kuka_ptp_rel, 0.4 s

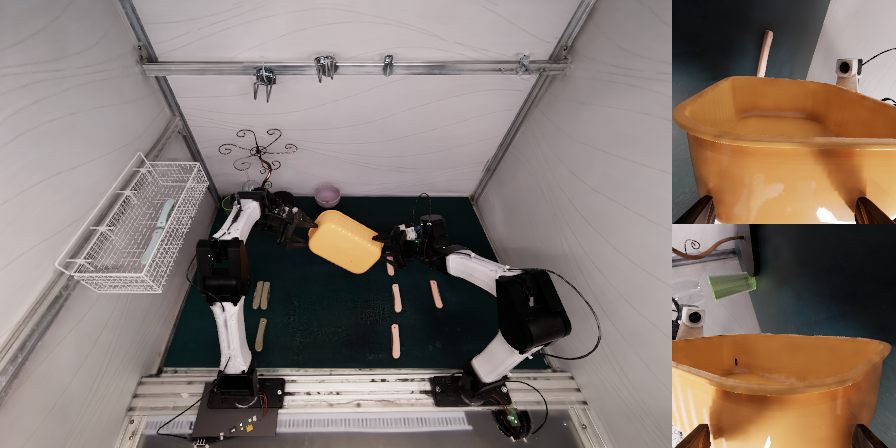R joints 15 96 56 3 -47 70, 379 -80 157, 35 84 -42, -30 -33 -90, 76. L joints -1 122 107 -75 65 -13, 408 145 191, -3 -91 -42, 24 -41 88, 76. Camera -124 68 879, 64 -1 -77, -1 -100 0

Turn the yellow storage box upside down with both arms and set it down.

R: PTP_REL {A1 0.29, A2 2.78, A3 6.26, A4 -13.00, A5 2.33, A6 6.57}
R: GRIP(75.6)
L: PTP_REL {A1 -1.17, A2 1.17, A3 0.07, A4 2.40, A5 -3.90, A6 -16.55}
L: GRIP(76.0)
